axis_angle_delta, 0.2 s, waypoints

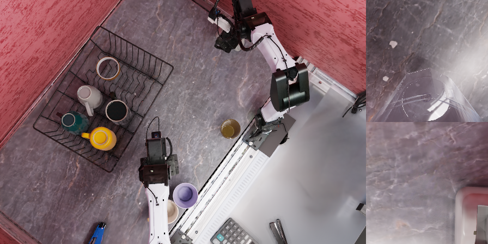R 318 -459 116, 41 10 -91, 6 -99 -9, 84. L 223 51 116, 11 -12 -99, -73 -68 0, 79. Camera 138 38 1352, 9 -12 -99, -80 -60 0

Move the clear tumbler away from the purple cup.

right position: -1.8 -2.2 1.0; rotation: -0.55 -0.81 -0.20 4.9; gripper: 8.5
left position: -0.1 -2.7 0.4; rotation: -0.13 -0.09 -0.99 3.4; gripper: 3.9
